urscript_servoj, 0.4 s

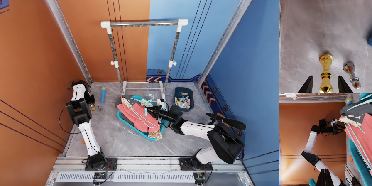R joints 36 85 33 51 -31 91, 286 8 222, 40 92 -2, -2 -2 -100, 3. L joints 21 133 119 -77 0 -2, 421 470 66, -1 -1 -100, 40 -92 0, 42. Camera -127 57 878, 64 0 -76, 0 -100 0
servoj([0.6273, 1.4878, 0.5832, 0.8888, -0.5335, 1.5826]) # right
rq_move(248) # right
servoj([0.3669, 2.3255, 2.0834, -1.3375, 0.0008, -0.0345]) # left
rq_move(143) # left

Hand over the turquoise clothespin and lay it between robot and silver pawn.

rq_move(255) # right
servoj([0.3650, 2.3349, 2.2081, -1.4593, 0.0009, -0.0365]) # left
rq_move(142) # left
